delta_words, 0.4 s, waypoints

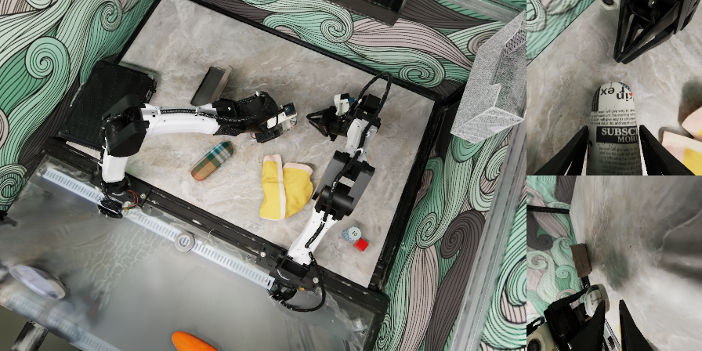R 153 941 425, -71 54 45, 45 84 -30, 18. L 36 930 404, 53 78 32, 31 17 -93, 63. Camera 1010, 0 97 24, 100 0 0

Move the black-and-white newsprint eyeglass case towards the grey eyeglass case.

R left 1 tipaway 0 close 1 L right 40 down 20 away 70 tipaway 1 ccw 36 tipright 4 close 20
